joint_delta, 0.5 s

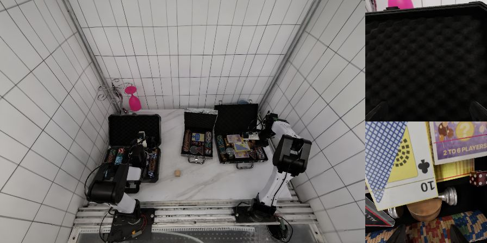R joints -20 115 88 -56 -12 -104, 389 -410 57, 15 15 -98, 98 -12 14, 51. L joints -7 90 20 57 -12 2, 392 293 116, 97 10 -22, 8 -99 -8, 93. Camera -117 56 888, 64 0 -77, -2 -100 -1

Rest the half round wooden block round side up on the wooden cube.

R505512495503487494501
